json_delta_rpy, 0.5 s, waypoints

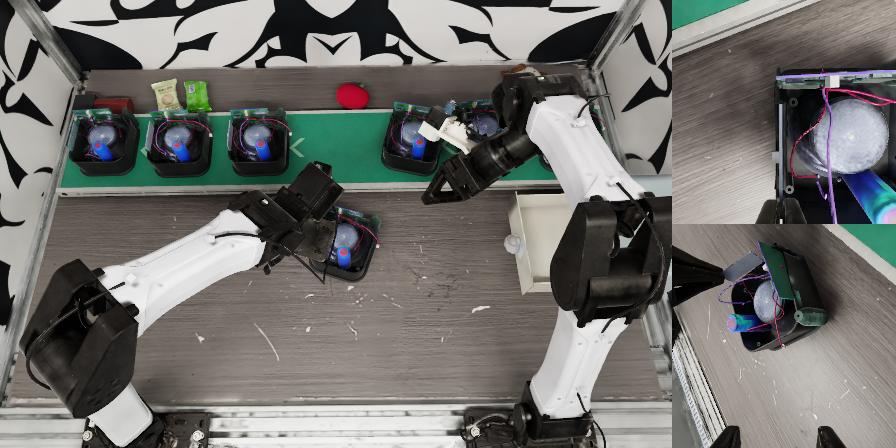R 357 -167 154, -16 69 -71, 56 -53 -64, 37. L 318 40 86, 35 -13 -93, -35 -94 0, 1. Camera -17 -20 881, 41 2 -91, -1 -100 -2

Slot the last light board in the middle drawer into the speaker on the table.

{"right": {"position": {"x": -0.1, "y": 0.1, "z": 0.0}, "grip": 0.42}, "left": {"position": {"x": 1.7, "y": -2.1, "z": -3.8}, "rotation": {"roll": 0.1, "pitch": 0.4, "yaw": 0.2}, "grip": 0.00}}
